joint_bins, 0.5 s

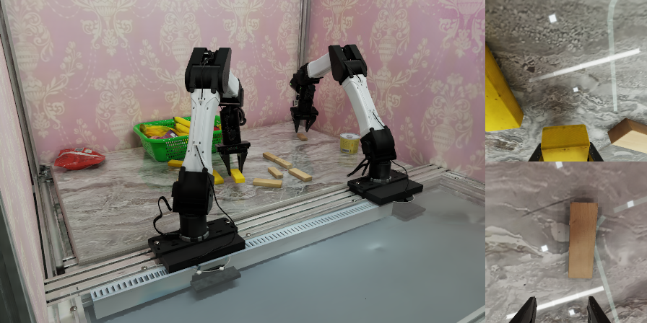R joints -10 130 108 -54 1 10, 483 -392 57, 20 -7 -98, -35 -94 -1, 43. L joints -41 121 90 -68 7 -24, 256 54 42, -19 1 -98, -27 -96 4, 29. Camera -706 584 492, 81 -47 -36, -50 -86 -1

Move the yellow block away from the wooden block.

123 133 133 132 127 127 119 127 125 116 141 130 99 45
